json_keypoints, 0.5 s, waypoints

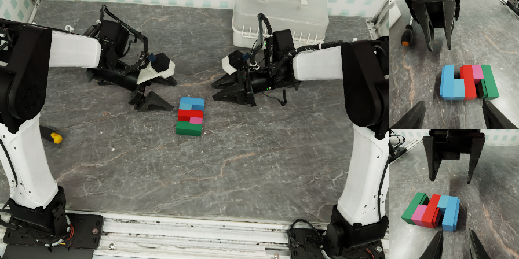R 355 -36 64, -10 92 -37, 99 11 1, 31. L 332 86 68, -2 -86 -50, -100 5 -3, 71. Camera -130 15 700, 50 0 -87, 6 -100 3
{"right": {"points": [366.2, -147.2, 108.2, 329.5, -38.9, 63.7, 379.8, -33.5, 64.4]}, "left": {"points": [334.9, 190.0, 128.2, 286.5, 88.5, 66.3, 377.4, 84.4, 68.9]}}

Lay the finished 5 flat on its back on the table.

{"done": true}
